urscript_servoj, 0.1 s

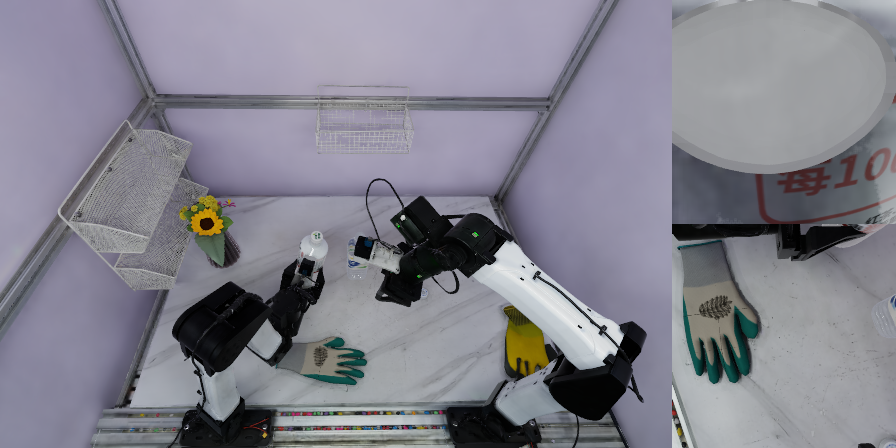R joints 44 88 98 -76 -11 -25, 221 -45 279, 15 43 -89, 95 -31 1, 58. L joints -33 105 20 80 -20 10, 364 128 126, 97 -24 -9, -25 -95 -20, 63. Camera -114 67 882, 64 -2 -77, -1 -100 1
servoj([0.7635, 1.5276, 1.7190, -1.3247, -0.1972, -0.4441]) # right
rq_move(99) # right
servoj([-0.5765, 1.8354, 0.3514, 1.3927, -0.3478, 0.1740]) # left
rq_move(85) # left

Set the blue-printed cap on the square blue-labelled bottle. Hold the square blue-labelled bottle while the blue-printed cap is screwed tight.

servoj([0.6932, 1.5648, 1.6766, -1.3239, -0.2125, -0.7218]) # right
rq_move(97) # right
servoj([-0.4993, 1.8871, 0.4254, 1.3527, -0.1965, 0.1227]) # left
rq_move(194) # left
